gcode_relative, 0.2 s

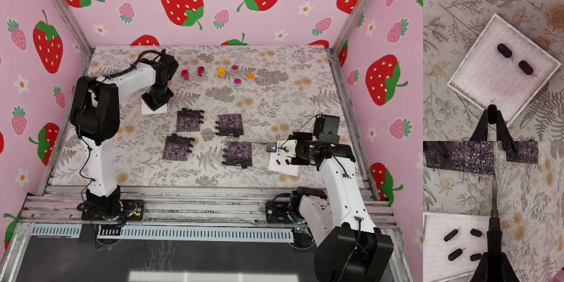R 207 -278 81, 51 27 -82, 86 -6 51, 15. L 404 201 44, 20 26 -94, 69 -72 -5, 9. Camera -168 -40 832, 46 2 -89, 2 -100 -2

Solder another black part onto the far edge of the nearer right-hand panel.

T1 G91 G1 X0.0 Y0.0 Z0.0 A0.0 B0.0 C0.0 S0.0
T2 G91 G1 X-10.1 Y-21.0 Z0.0 A0.0 B-0.1 C-8.4 S0.0
